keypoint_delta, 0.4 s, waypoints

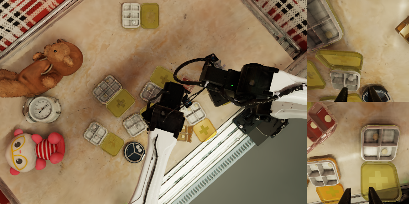R 211 764 96, -4 100 3, 91 2 42, 24. L 7 776 0, -12 99 -1, 58 6 -81, 24. Camera 862, 0 100 9, 100 0 0

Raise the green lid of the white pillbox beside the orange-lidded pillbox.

R501496502505501487513499492 L503501509496496483503502478
